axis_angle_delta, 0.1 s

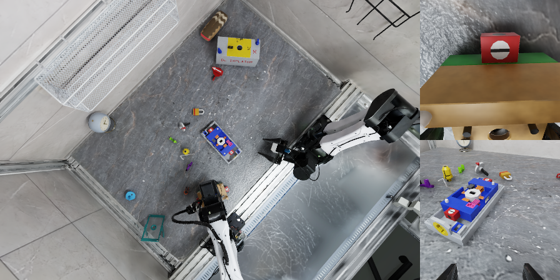R 145 -90 72, 87 37 -32, 39 -92 0, 60. L 152 218 29, 0 0 -100, 90 -43 0, 88. Camera 289 91 928, 5 -5 -100, -73 -68 0

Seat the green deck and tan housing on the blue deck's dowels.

right rotation: 0.86 -0.20 -0.47 0.1; gripper: 6.0
left position: 0.4 0.0 -1.0; rotation: -0.52 -0.85 -0.02 0.1; gripper: 8.8
